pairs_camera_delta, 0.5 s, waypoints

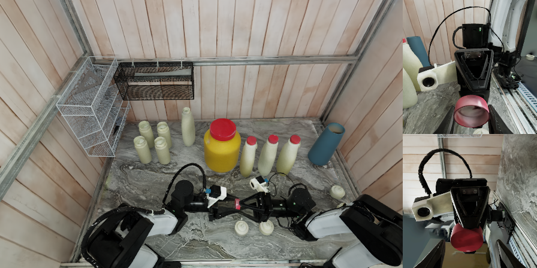R 137 248 752, -100 -2 0, -1 65 76, 62. L 115 241 756, 100 3 -2, -4 77 -64, 38. Camera 911, -3 -66 -75

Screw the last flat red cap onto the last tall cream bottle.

R: position x=-5 y=-7 z=+1 rotation rx=+0.4 ry=+0.0 rz=+1.1 | L: position x=+0 y=+0 z=+0 rotation rx=-0.2 ry=-0.1 rz=+0.1 grip=-38
